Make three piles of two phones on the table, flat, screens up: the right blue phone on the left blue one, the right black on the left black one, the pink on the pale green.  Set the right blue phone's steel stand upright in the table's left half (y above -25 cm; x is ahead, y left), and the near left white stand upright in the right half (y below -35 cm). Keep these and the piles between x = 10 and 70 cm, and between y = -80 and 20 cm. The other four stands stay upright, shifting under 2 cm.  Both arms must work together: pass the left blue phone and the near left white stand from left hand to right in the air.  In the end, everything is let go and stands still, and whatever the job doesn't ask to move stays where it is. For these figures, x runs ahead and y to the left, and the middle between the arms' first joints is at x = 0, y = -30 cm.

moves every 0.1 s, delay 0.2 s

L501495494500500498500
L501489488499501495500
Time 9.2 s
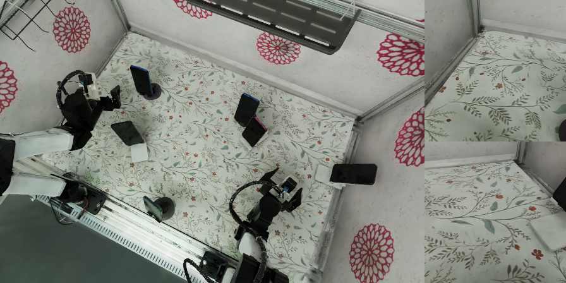C572 R566688277569527567571495430093 L398684364506532594600501493093

L500477480499501490500
L498463477500501485500
L501455470499501481500
L503458463495501479500
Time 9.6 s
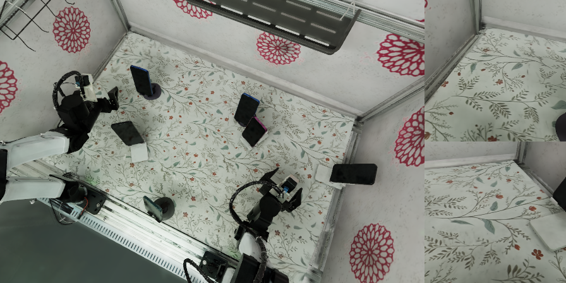C572 R566688277569527567571495430093 L397677360507531595600495494093

L507464456492499479500
L512467453489497480500
L517476454488496485500
L513485456488493490500
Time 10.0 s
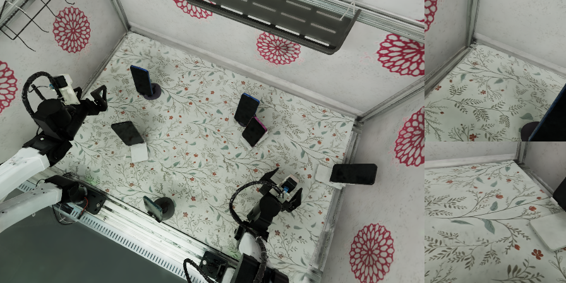C572 R566688277569527567571495430093 L399662348515529594596474493093

L506495461488491494500
L504501461489490498500
L504500462491489500500
L504497463494489502500
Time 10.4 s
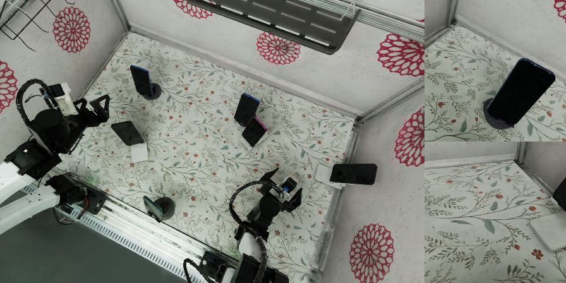C572 R566688277569527567571495430093 L407658334517538591594466496093

L502500465496489504500
L501505467497489507500
L500508470497489508500
L500511472499491510500
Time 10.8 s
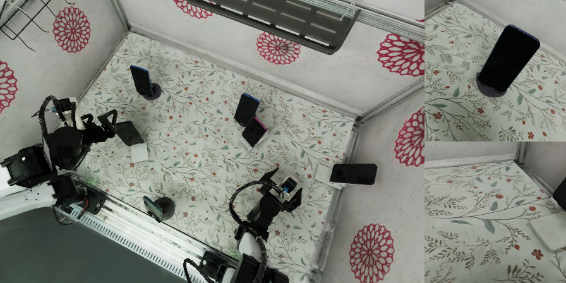C572 R566688277569527567571495430093 L415659321516544588595468499093

L499512475501492510500
L499513478502494510500
L495505485503494507500
L495500489504495506500
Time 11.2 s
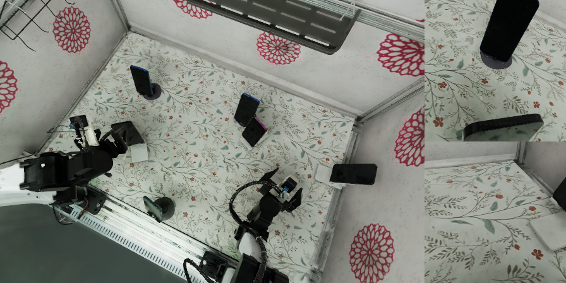C572 R566688277569527567571495430093 L420667310510550586598480500093

L495498491504497505500
L497499492504498506500
L497498494504499506500
L497496495505499505500
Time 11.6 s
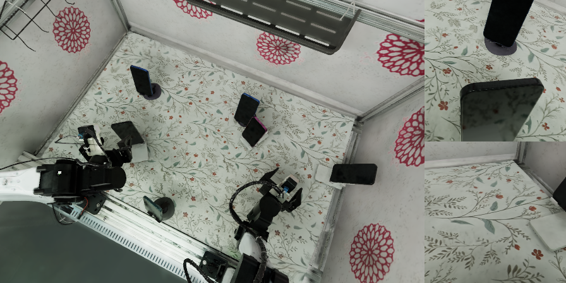C572 R566688277569527567571495430093 L421671306508551586599484501093

L497495496505499505500
L497494497505499505500
L497495497505500505500
L497494497505500505500
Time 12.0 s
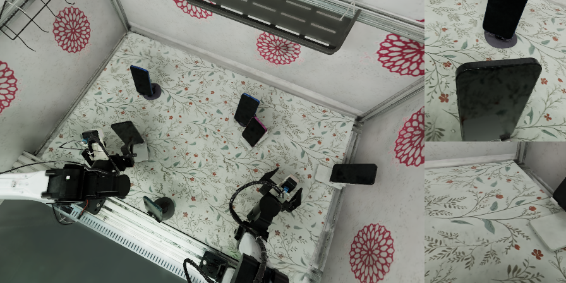C572 R566688277569527567571495430093 L422673304507551586599486500093

L496493499505500505500
L495492501505499505500
L495490502505499504500
L495490502505499504500
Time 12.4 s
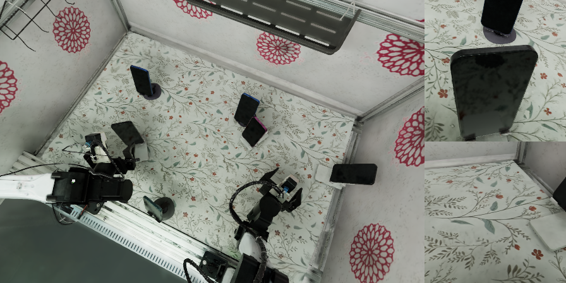C572 R566688277569527567571495430093 L423674302507551586599488499093

L495489503505500504500
L495490503505500505500
L495491502504500504500
L496494501503500503500
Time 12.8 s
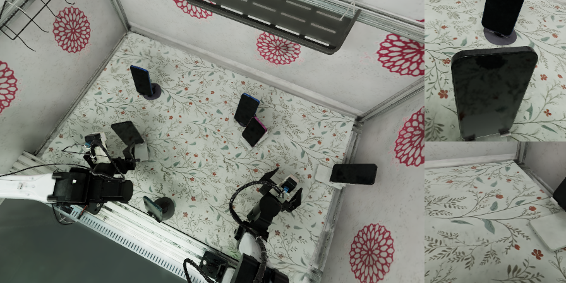C572 R566688277569527567571495430093 L423673302506550587599487500093

L497497501
hold
hold
hold
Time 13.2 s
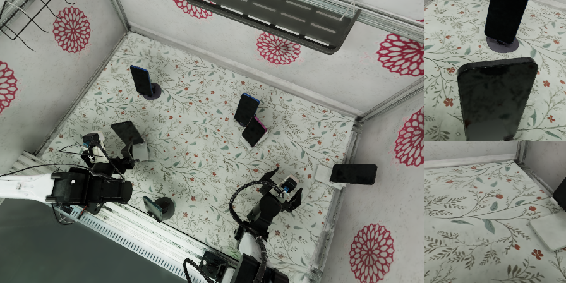C572 R566688277569527567571495430093 L422671303505547588600491499093

hold
L502505506499498501500
L505509512499496502500
L507511515499491504500
L510511515499488505500
L509512518499487504500
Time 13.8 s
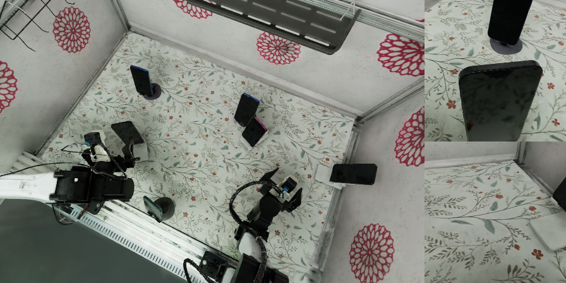C572 R566688277569527567571495430093 L422673305499547588600494504093

L503512521499487503500
L497512521500488503500
L499508514500492501500
L500506512500496499500
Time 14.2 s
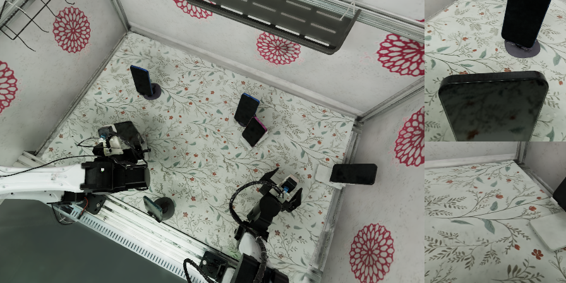C572 R566688277569527567571495430093 L424677311484547587598501517093

L499505511
L498506512
L497507510
L496508509
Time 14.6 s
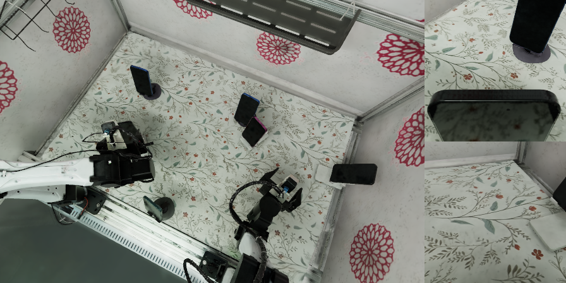C572 R566688277569527567571495430093 L424678315481547586598500521093

L496506509
L496506509
L496504507
L497503504
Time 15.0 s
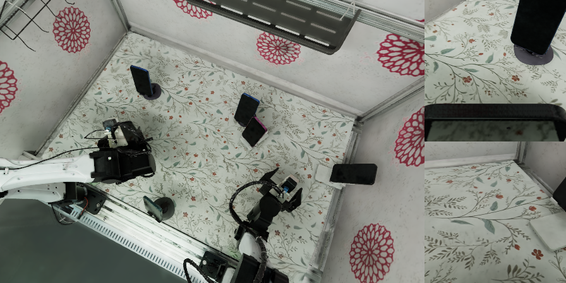C572 R566688277569527567571495430093 L423680318481547586598501521093

L498502502
L497502501
L496502501
L495502501
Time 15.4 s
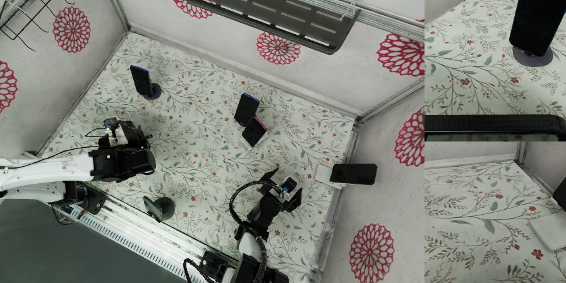C572 R566688277569527567571495430093 L424680318481547586598501521093

L496502501
L498501500
hold
hold
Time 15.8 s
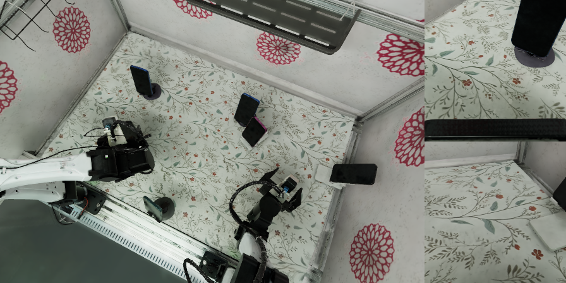C572 R566688277569527567571495430093 L423681319481547586598501521093

hold
L500501500500500500462
L500501500500500500462
L500501500500500500480
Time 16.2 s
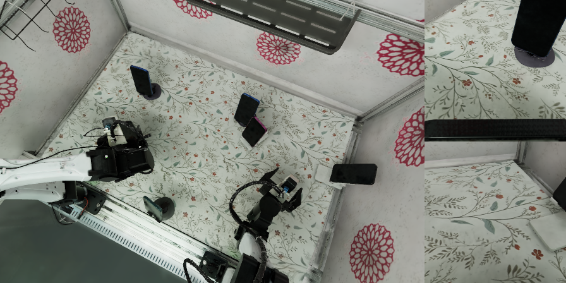C572 R566688277569527567571495430093 L423681319481547586598501521085

L500501499500500500485
L500501499500500500485
L500501500500500500485
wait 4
L500495499501500499490
L499490498502500497490
L499480497505500495490
L498471497507500493490
